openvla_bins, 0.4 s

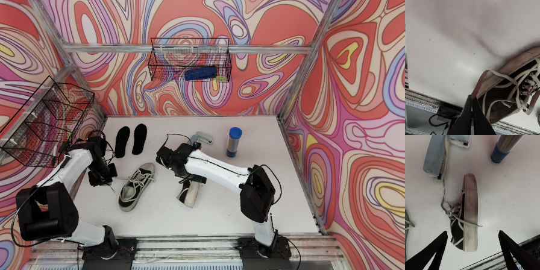R -30 162 792, 21 28 94, 95 18 -27, 82. L -414 214 826, -5 66 75, 88 -33 35, 2. Camera 873, 0 -63 -78

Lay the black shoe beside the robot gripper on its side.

128 128 128 128 128 128 224 115 125 142 127 153 179 0
